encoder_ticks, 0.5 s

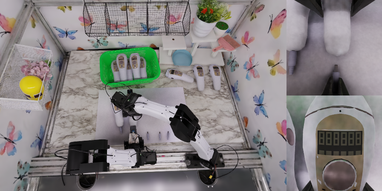R joints 58 132 108 -59 12 53, 276 80 37, 23 1 -97, 8 -100 1, 57. L joints -87 102 41 -32 -51 -91, 141 74 17, 78 6 -62, 5 -100 -4, 9. Camera -39 40 894, 44 -3 -90, -3 -100 2
2713,3546,3281,1375,2183,2649,57,1054,3204,2516,1683,1463,1012,9

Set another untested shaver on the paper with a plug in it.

2713,3546,3281,1375,2183,2649,16,1059,3214,2513,1717,1420,1016,0
